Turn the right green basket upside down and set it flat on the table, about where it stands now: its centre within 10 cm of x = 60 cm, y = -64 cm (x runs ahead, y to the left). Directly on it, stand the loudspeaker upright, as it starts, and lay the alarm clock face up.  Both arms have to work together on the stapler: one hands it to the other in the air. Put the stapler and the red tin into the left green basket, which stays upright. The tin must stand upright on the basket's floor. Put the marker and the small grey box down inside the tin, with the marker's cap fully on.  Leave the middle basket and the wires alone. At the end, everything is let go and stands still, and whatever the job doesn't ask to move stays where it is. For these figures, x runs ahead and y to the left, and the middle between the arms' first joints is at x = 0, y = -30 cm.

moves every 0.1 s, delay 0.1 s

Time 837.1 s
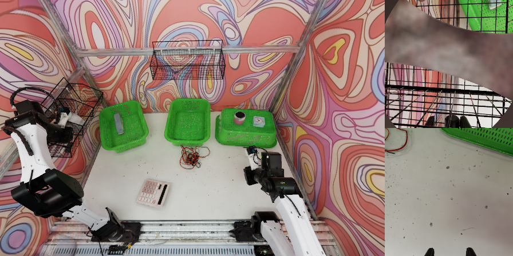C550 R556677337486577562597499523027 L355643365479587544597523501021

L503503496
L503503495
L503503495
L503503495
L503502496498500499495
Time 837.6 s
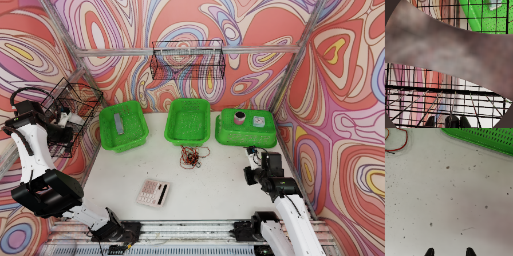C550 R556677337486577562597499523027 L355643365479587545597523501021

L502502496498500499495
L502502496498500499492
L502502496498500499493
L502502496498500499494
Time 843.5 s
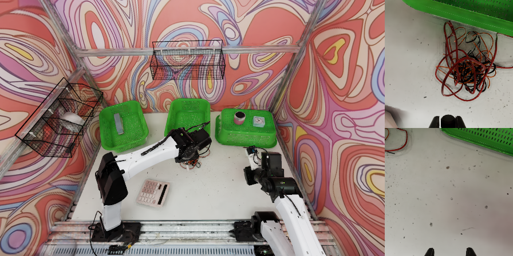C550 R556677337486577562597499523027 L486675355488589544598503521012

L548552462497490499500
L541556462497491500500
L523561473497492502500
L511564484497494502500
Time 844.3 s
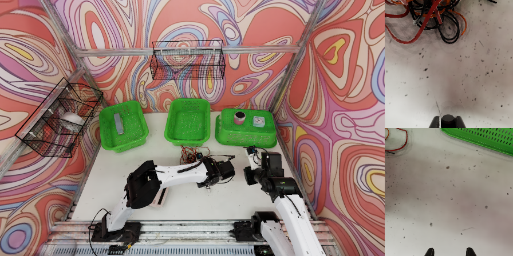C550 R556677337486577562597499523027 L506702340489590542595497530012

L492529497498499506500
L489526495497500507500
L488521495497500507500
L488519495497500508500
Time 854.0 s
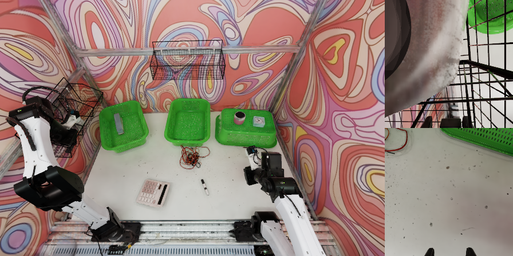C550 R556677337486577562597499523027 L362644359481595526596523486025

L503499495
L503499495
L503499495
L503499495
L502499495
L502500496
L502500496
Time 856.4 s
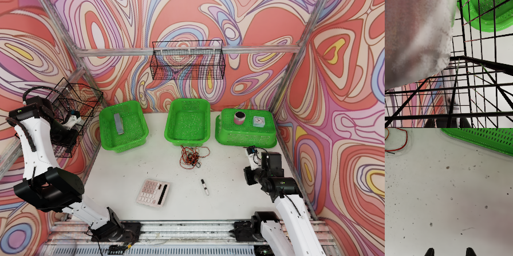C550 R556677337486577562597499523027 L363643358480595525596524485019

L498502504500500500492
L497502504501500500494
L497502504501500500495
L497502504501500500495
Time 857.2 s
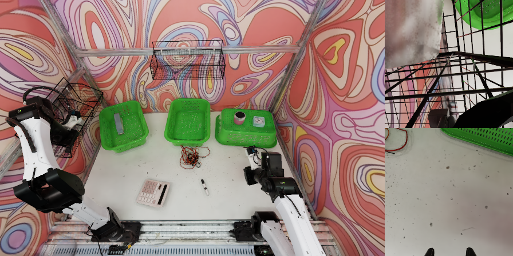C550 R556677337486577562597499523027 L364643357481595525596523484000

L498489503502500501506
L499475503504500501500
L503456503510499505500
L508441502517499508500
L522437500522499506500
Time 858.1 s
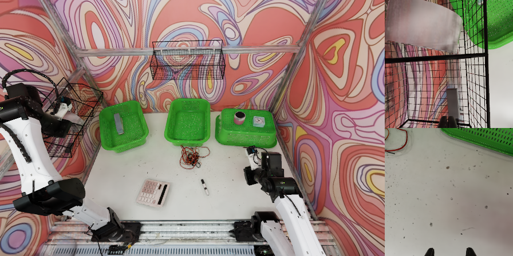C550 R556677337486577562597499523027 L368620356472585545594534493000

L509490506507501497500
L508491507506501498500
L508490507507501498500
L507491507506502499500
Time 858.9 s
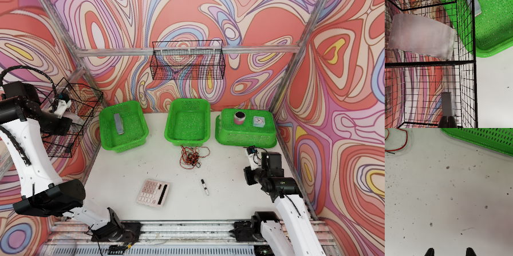C550 R556677337486577562597499523027 L370619358476584548595531494000

L500496499
hold
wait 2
L497500499505489498514
L494500500509479494509
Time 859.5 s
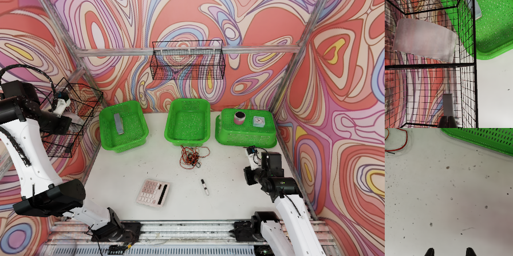C550 R556677337486577562597499523027 L370618358475583550595531496004

L491501500513470492513
L487500502515464491506
L485502504515462490513
L484501504516460490509
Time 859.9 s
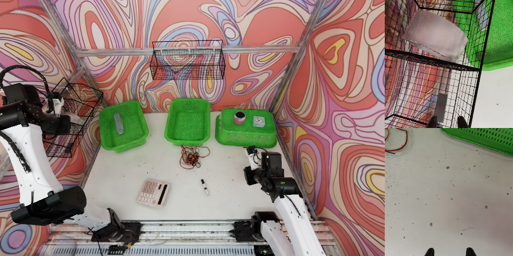C550 R556677337486577562597499523027 L370618358470580552595522522019

L482501504516459490514
L482501502516458490509
L482500501516458490513
L482502499516458490509
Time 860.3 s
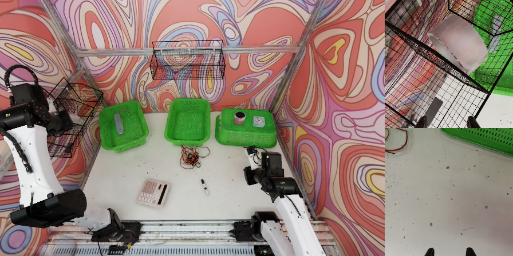C550 R556677337486577562597499523027 L367617359458575551580503560037

L482504498515458490514
L482507498514457490509
L483510499510463492507
L484514500506468494500
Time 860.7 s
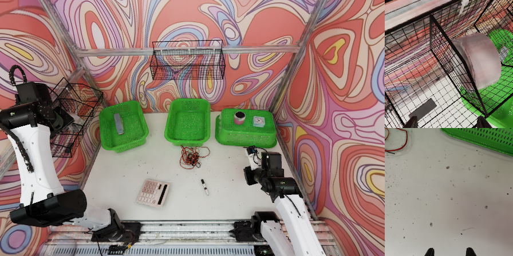C550 R556677337486577562597499523027 L365617359450573547556486582051

L486519498500473496500
L488522496496475497500
L489526495492477498500
L489528494490478499500
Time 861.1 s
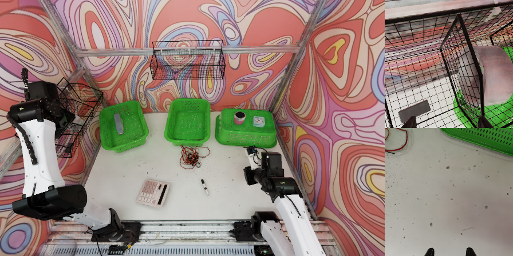C550 R556677337486577562597499523027 L363620361445574538533478592052

L489529492489478499500
L490528491489479500500
L491520491490484501500
L493513490491489502500
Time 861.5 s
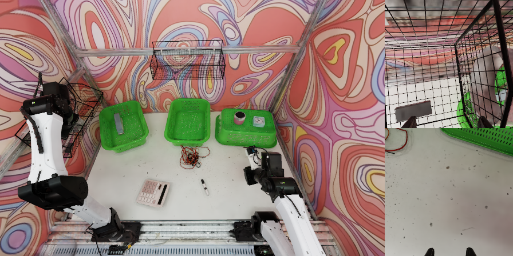C550 R556677337486577562597499523027 L362628361442578522514483598052

L493507490493493503500
L494505491493495503500
L494505492493497503500
L495506492492498503500
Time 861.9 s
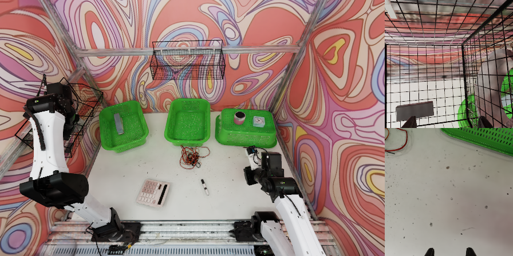C550 R556677337486577562597499523027 L362629361441578520510483598052

L495505494493498502500
L497505497495499501500
L498504499497500501500
hold
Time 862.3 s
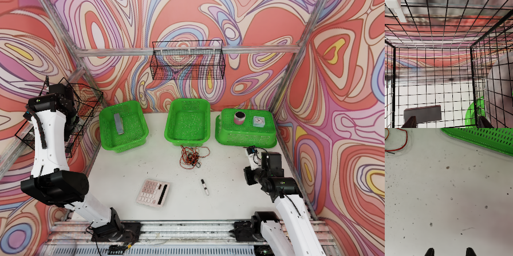C550 R556677337486577562597499523027 L360630359439578514509489599052

hold
hold
hold
hold
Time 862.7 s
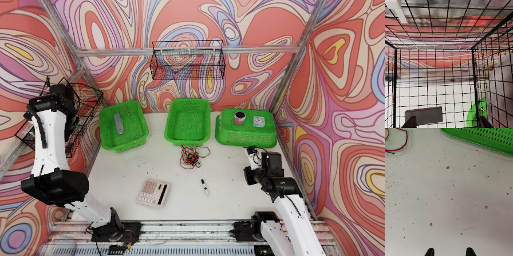C550 R556677337486577562597499523027 L360630359439578513508490599052

hold
L501497500
L501497500
L501497500
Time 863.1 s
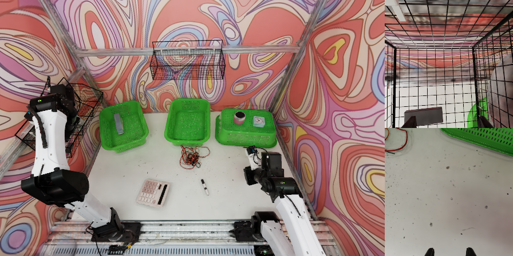C550 R556677337486577562597499523027 L360631359438578513509490599053

L501498499
hold
hold
hold
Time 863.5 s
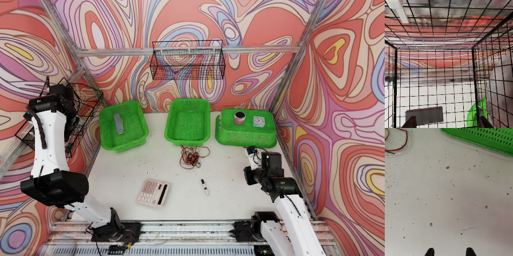C550 R556677337486577562597499523027 L360630359438577514509489599053

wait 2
L499509502499500493500
L499518503498501487500
L499525504497502481500
L497531504496502478500
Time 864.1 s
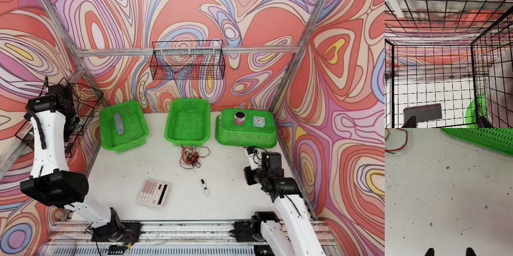C550 R556677337486577562597499523027 L360632359444581515509488599053

L499526504496502482500
L503518503497502487500
L504509503498501492500
L502510501499500494500
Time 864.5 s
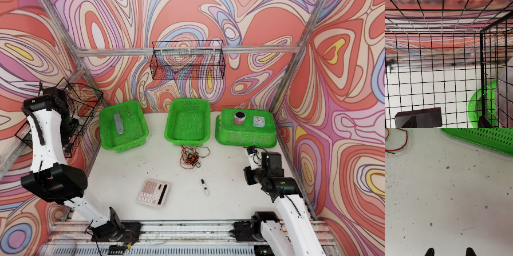C550 R556677337486577562597499523027 L360637360455588513509490599053

L499516501498500494500
L498519501498500495500
L497517501499499496500
L497510501
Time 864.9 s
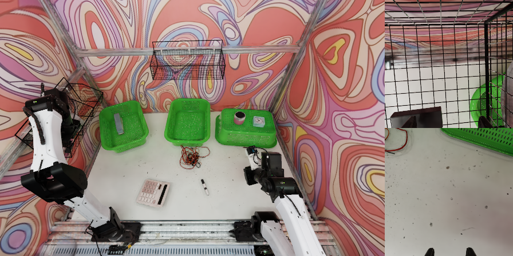C550 R556677337486577562597499523027 L360641360457590511510492599053

L498506500501499497500
L500504500501499497490
L501504499501499497490
L500504499501498497486
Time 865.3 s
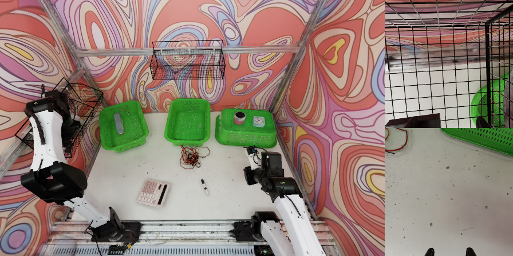C550 R556677337486577562597499523027 L360642360457590512510492599046

L501504499501498497491
L501504500501499497488
L501504500500499498492
L500504500500499498488
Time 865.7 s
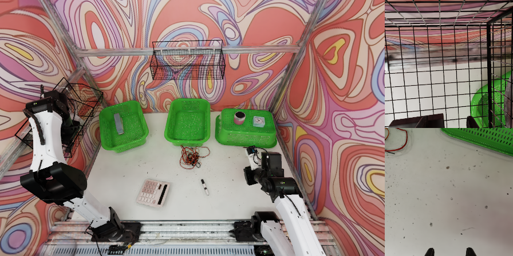C550 R556677337486577562597499523027 L360642360458590512509491599028

L500504501500499498491
L500504501500499499487
L500504501499500499492
L500504501499500500491
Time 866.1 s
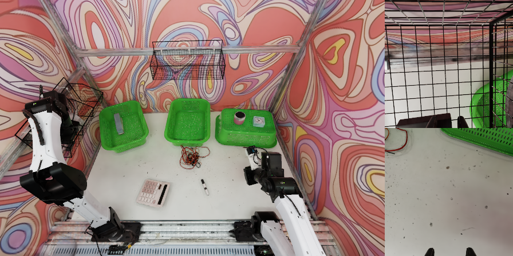C550 R556677337486577562597499523027 L359642360459590512508490599013

L500503502499500500495
L500503502
L500503502
L500502502
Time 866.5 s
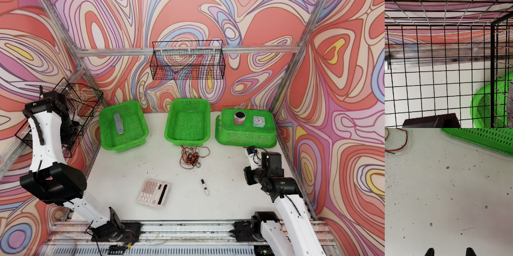C550 R556677337486577562597499523027 L359642360459590512508490599005

L500501501
L500500501
L500499501
L500494501
L501489501
L501489500
L501490497
L501490494
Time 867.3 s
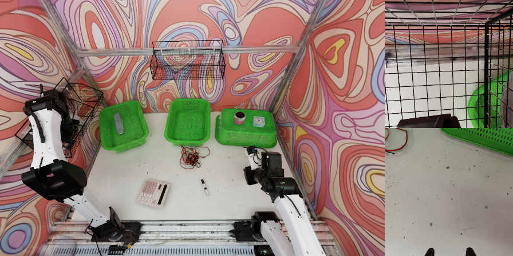C550 R556677337486577562597499523027 L359642361461591511507491599005

L501490495
L501490495
L500490495
L500490496
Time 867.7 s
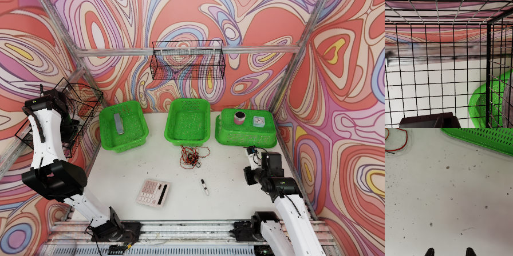C550 R556677337486577562597499523027 L360642360461591511507492599005

L499492497
L499495498
L499496498
L499496499
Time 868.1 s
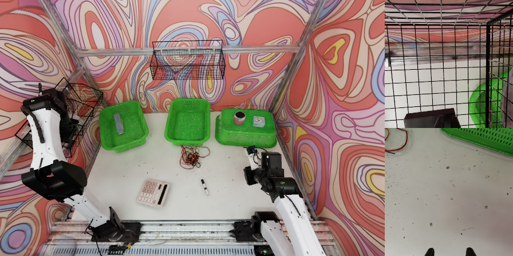C550 R556677337486577562597499523027 L360641360461591511507491599005

L499497499
L499497499
L499498499
L500498500
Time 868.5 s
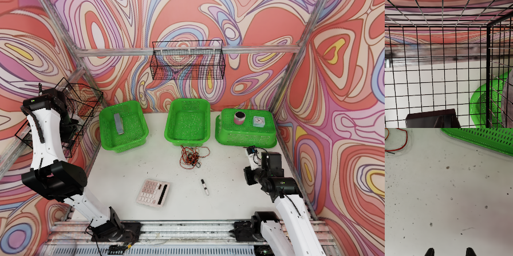C550 R556677337486577562597499523027 L359640360460591510507492599005

L500498500
hold
hold
hold
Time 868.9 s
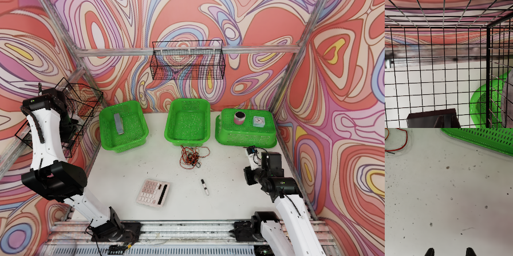C550 R556677337486577562597499523027 L360640360459591511507491599005

hold
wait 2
L501491500501503504500
L502482500503505508500
L503474499505508511500
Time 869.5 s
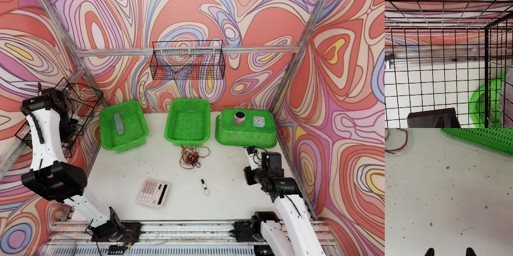C550 R556677337486577562597499523027 L360639360458590512509491599005

L502470498506509512500
L501465497507513514500
L501462499507517516500
L503465501505524517500
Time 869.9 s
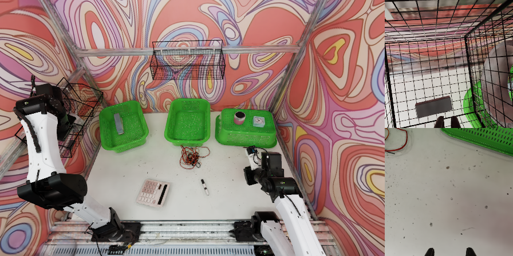C550 R556677337486577562597499523027 L362627358448581526523483596005

L504467502503530517500
L504480503497535515508
L504492506492539512508
L504502508488541510510
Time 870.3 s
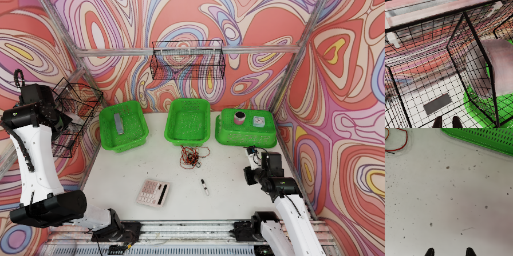C550 R556677337486577562597499523027 L364618355446573542548486587010

L505505509487542509506
L508505509487543508509
L510504507488544508506
L512503505489544508509
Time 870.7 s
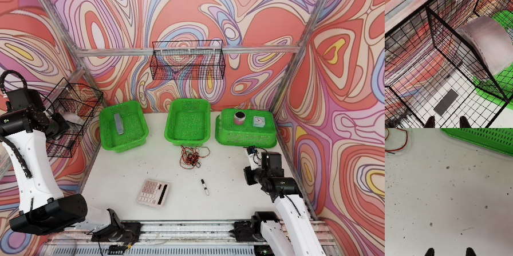C550 R556677337486577562597499523027 L364619355456575549576502564022

L514502503489544508506
L515501502489545508509
L515500502489545508506
L511503504492533504500
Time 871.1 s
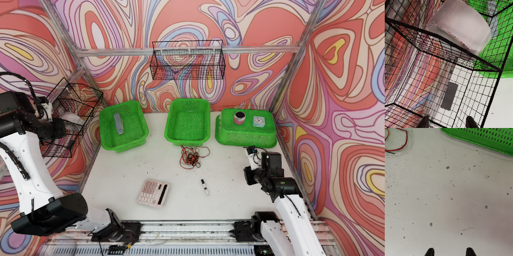C550 R556677337486577562597499523027 L366618353469577555594517530032

L509508506494522500500
L507509507497513498500
L504505507499508497500
L502504507500505497500
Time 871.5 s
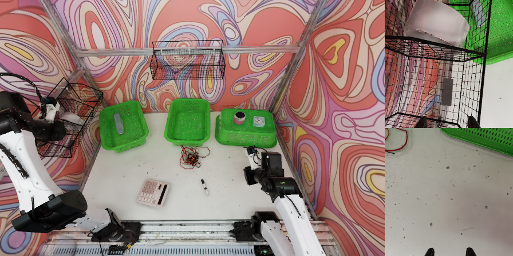C550 R556677337486577562597499523027 L368619353476580555597523508034

L501504507501504496500
L500503506501502496500
L500501504501501497500
L501500503
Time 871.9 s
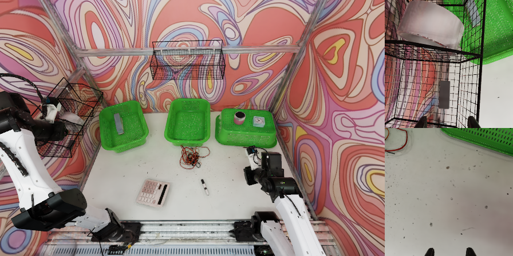C550 R556677337486577562597499523027 L368620354480581556598520505034

hold
hold
hold
hold
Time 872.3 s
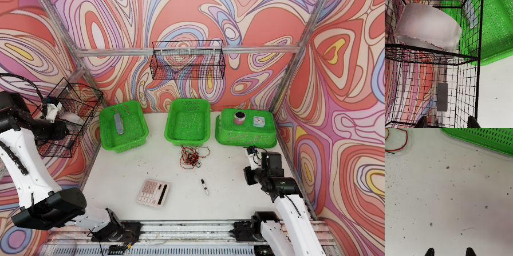C550 R556677337486577562597499523027 L368620355482581556598519505034

L496508502494501502500
L493517505488503504500
L490525507482504506500
L489532507478505507500
L489533505478506507500
